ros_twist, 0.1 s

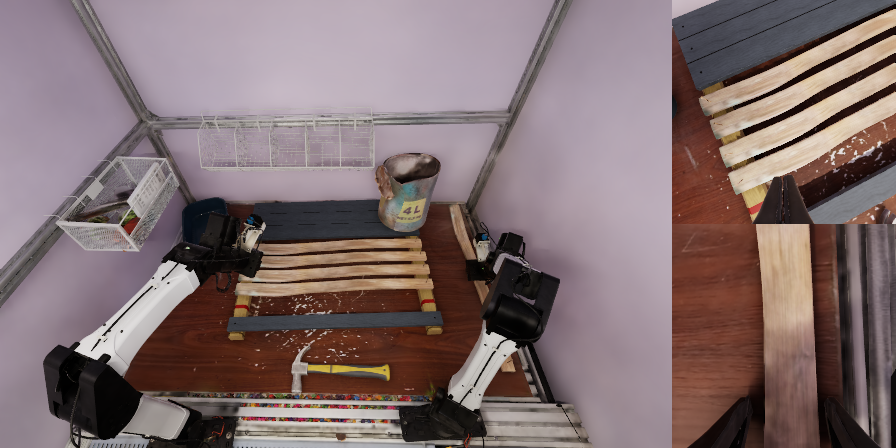R 411 -539 16, 48 -7 -87, -7 -100 5, 50. L 376 151 208, 52 -25 -81, -45 -89 -1, 0. Camera -85 -61 878, 65 -2 -76, -5 -100 -2

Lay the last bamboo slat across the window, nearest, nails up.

right_twist: {linear: {x: -0.004, y: -0.004, z: 0.002}, angular: {x: 0.00, y: 0.00, z: 0.00}}
right_gripper: {position: 0.051}
left_twist: {linear: {x: 0.000, y: 0.000, z: 0.000}, angular: {x: 0.00, y: 0.00, z: 0.00}}
left_gripper: {position: 0.000}
